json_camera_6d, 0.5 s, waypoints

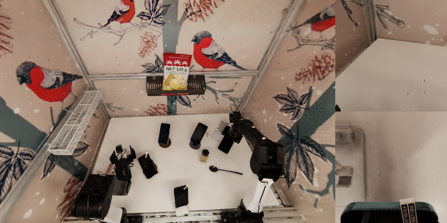R 439 184 934, 19 47 86, 78 46 -42, 72. L -286 242 839, -36 -55 76, 93 -25 26, 93. Camera 893, -1 -69 -72
{"right": {"position": [0.439, 0.184, 0.934], "rotation": [0.600, -0.749, 0.282, 0.778, 0.464, -0.424], "gripper": 0.072}, "left": {"position": [-0.286, 0.242, 0.839], "rotation": [-0.047, -0.799, -0.599, 0.933, -0.250, 0.261], "gripper": 0.093}}

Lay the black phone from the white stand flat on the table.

{"right": {"position": [0.431, 0.253, 0.943], "rotation": [0.612, -0.619, 0.492, 0.789, 0.433, -0.436], "gripper": 0.058}, "left": {"position": [-0.286, 0.242, 0.839], "rotation": [-0.046, -0.799, -0.600, 0.933, -0.250, 0.261], "gripper": 0.093}}
